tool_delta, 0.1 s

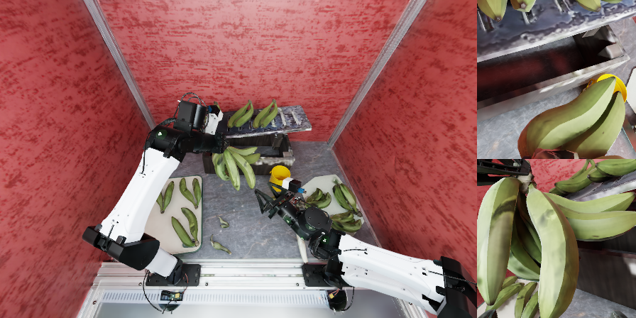R 97 516 285, -63 -4 77, 72 33 61, 65. L -51 425 421, 48 65 59, 87 -27 -41, 25. Camera 797, 1 77 63, 100 -1 0

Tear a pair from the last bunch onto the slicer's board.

R503499512500501499499 L499500498500500500490
